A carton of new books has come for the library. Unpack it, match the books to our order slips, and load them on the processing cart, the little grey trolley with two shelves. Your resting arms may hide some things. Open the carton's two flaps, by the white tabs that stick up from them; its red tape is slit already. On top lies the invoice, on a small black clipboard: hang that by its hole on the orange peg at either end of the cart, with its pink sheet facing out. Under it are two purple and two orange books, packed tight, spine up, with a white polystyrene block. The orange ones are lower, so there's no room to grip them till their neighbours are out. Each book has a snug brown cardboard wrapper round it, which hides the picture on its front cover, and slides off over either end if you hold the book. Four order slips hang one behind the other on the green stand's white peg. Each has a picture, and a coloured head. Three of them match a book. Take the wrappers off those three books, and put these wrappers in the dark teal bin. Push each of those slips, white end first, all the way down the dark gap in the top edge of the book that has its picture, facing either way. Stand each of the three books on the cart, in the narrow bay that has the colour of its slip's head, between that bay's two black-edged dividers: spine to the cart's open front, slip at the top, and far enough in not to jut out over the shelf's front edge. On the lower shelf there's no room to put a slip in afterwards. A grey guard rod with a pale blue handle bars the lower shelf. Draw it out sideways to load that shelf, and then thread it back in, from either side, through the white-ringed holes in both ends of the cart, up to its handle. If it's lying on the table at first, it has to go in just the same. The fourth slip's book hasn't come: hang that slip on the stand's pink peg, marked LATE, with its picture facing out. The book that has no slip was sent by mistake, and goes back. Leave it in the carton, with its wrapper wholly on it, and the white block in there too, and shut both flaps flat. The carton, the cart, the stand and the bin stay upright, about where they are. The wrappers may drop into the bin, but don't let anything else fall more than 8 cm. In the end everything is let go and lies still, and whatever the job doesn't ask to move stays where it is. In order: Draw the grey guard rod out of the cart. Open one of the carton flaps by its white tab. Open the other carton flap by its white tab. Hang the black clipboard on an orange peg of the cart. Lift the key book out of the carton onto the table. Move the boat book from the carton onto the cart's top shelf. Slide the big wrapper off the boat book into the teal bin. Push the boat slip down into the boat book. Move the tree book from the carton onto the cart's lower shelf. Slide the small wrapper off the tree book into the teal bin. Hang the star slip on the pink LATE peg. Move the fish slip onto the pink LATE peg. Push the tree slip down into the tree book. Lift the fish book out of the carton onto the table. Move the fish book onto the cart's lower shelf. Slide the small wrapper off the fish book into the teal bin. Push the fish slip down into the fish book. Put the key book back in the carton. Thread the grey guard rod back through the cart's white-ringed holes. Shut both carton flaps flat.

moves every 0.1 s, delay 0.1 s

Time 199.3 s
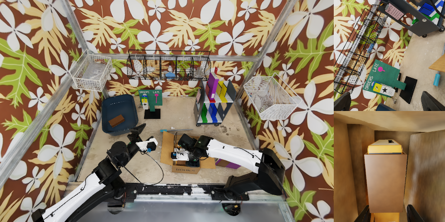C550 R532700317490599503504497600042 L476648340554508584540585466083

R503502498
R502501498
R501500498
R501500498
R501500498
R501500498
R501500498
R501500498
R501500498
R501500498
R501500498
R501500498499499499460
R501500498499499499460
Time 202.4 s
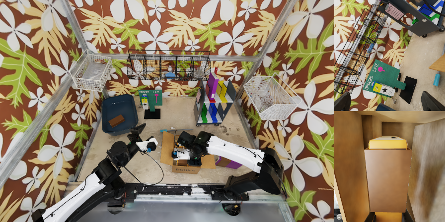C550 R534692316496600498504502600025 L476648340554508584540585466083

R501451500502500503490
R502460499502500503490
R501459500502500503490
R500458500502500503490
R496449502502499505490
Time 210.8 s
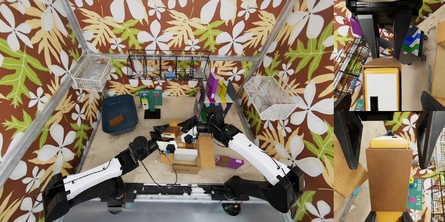C550 R515650347413542527472414544025 L505650340573508567529586458081

L500501500499500500492
L500501500499500500492
L500501500499500501492
L500502500499500501492
L500502500499500501492
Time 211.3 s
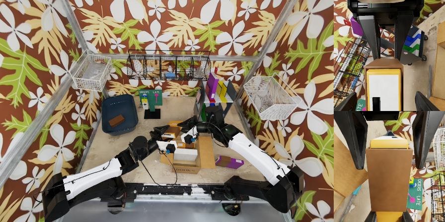C550 R515650347413542527472414544025 L505649340574508567529586458067

L500504500499500501492
L500504500499500501492
L500502500499500500492
L500502500499500500492
L500502500500500500492
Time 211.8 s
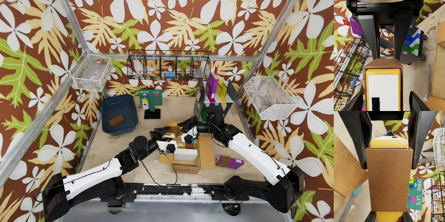C550 R515650347413542527472414544025 L505650340573509567528586458053

L500501500500500500492
L500501500500500500492
L500501500500500500492
L500501500500500500492
L500501500500500500492
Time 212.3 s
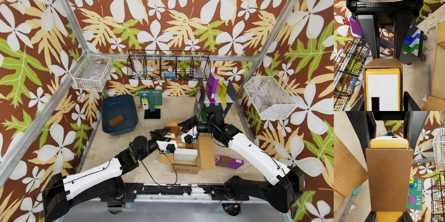C550 R515650347413542527472414544025 L505650340573509567528586458038

L500501500500500500492
L500501500500500500492
L500501500500500500492
L500501500500500500492
L500501500500500500495
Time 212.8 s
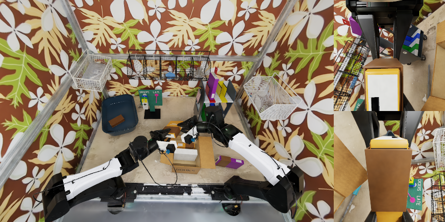C550 R515650347413542527472414544025 L505650340573509567528586457029

L500501500500500500495
L497501496500499501506
L494501492
L492499488
L490499486
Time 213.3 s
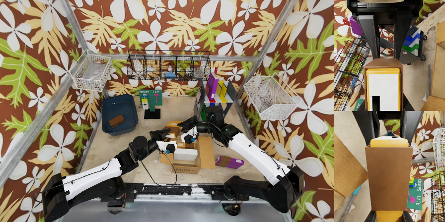C550 R515650347413542527472414544025 L504649339574509567528586457029

L490500486
L491500487
L491500487
L491500487
L491501487
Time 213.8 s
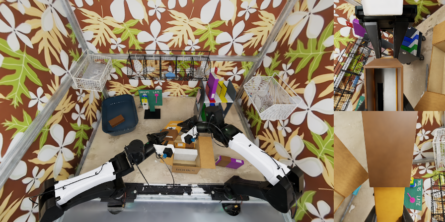C550 R515650347413542527472414544025 L501647334574509567528586458029

L491501488
L490502488498498502500
L489503487498497503500
L486502478498498504500
L484501470498499504500
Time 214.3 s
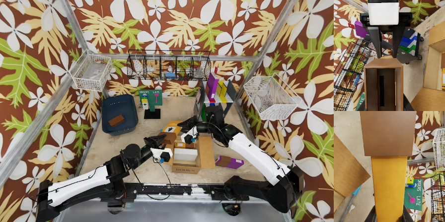C550 R515651347413542527472415544025 L499646328574509567529586458029

L472501481499499505500
L459500499500495506500
L456500512500493506500
L460500512501496507500
L466502510501499507500
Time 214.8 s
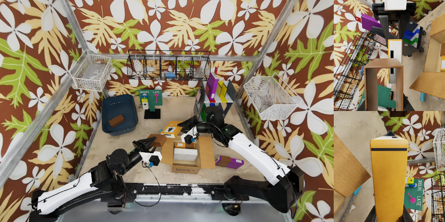C550 R515651347413542527472415544025 L485644325570509571531586460029

L468503509501501507500
L471502508502502506500
L475501508502503505500
L477501509503504505500
L487500503502506504500
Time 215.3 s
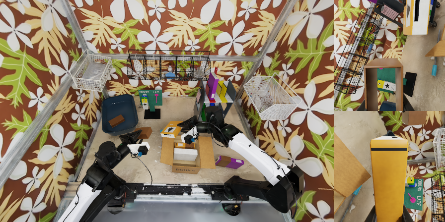C550 R515651347413542527472415544025 L467646336557512581531588465029

L490503506502506505500
L489506510501505505500
L479507518501500506500
L483506516502500505500
L486507516502501505500
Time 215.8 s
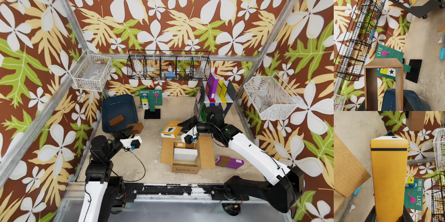C550 R515651347413542527472415544025 L456648343551516585530589465029

L483508518502499505500
L476512523501497505500
L480512520501497505500
L481512520501497505500
L480511522501497505500
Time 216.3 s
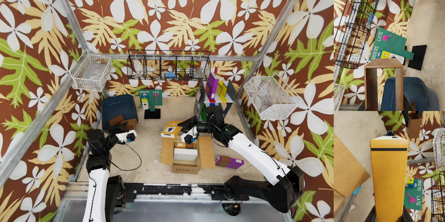C550 R515650347413542527472414544025 L447653352544520587529589465029

L474513526501495505500
L479511522500496505500
L480510521501497505500
L478509523501496505500
L473510528500494505500
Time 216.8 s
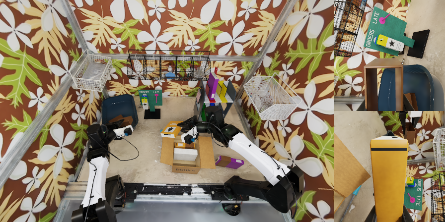C550 R515650347413542527472414544025 L437660362538526589529588462029

L480505522501496504500
L478501523502495505500
L475497526503494505500
L470503532501493505500
L476501524501494504500
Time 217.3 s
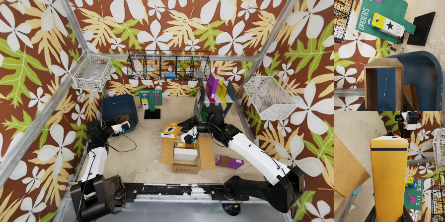C550 R515650347413542527472414544025 L430667370533531589531586459029

L476502524500494504500
L474502526500494503500
L469506532499493502500
L476505524499494502500
L476505523499494502500
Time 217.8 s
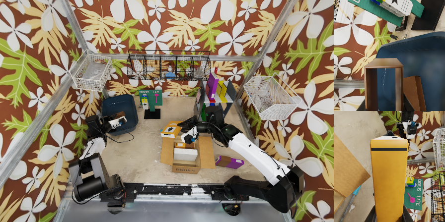C550 R515650347413542527472414544025 L419674381525536590535583457029

L474504525499494501500
L470507530498493500500
L475507523498494500500
L480505519498495499500
L482502517499496499500
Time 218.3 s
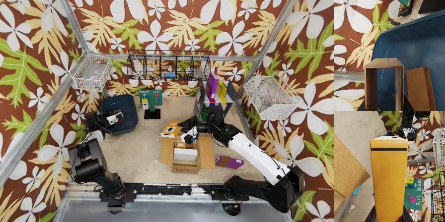C550 R515650347413542527472414544025 L410680390520540589539581455029

L482502518499496499500
L483503515499496499500
L486502512499496499500
L488501510500497500500
L490500510500497500500
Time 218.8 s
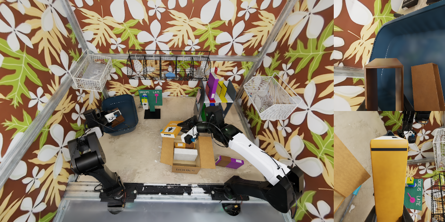C550 R515650347413542527472414544025 L405682395517541589542579455029

L490500509
L490500509499497500500
L490500509
L492500508
L494501505
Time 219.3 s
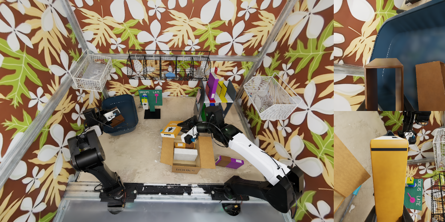C550 R515650347413542527472414544025 L403682398516542590543579456029

L496501503
L496499503
L496499503
L497500502
L498502501
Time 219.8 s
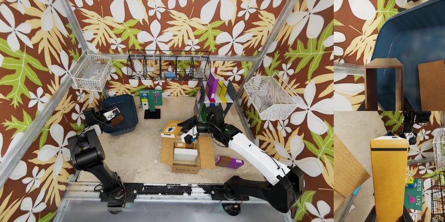C550 R515650347413542527472414544025 L402682399515541590543579456029

L499503499
L500502499
hold
hold
hold
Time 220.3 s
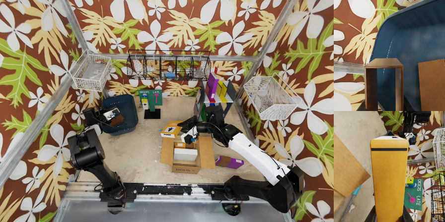C550 R515650347413542527472414544025 L401683399514542590544578456029

hold
hold
hold
R501502506495505504490 L501499500501500500534
R502503512489510508490 L500499500501500500534
R504507517485513511490 L500499500501500500520
